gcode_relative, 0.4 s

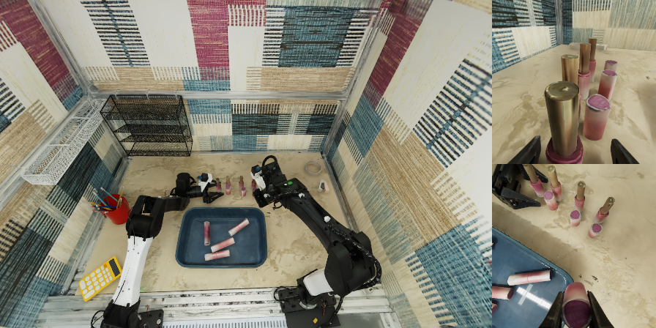R 344 -186 177, 49 20 -85, 37 -93 0, 24. L 508 -19 25, 14 -98 -16, -99 -14 0, 68. Camera -116 -48 911, 65 -10 -75, -14 -99 2

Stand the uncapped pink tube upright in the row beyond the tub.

T1 G91 G1 X0.0 Y0.0 Z0.0 A0.0 B0.0 C0.0 S0.0
T2 G91 G1 X9.3 Y4.9 Z5.0 A0.0 B0.0 C0.0 S68.2
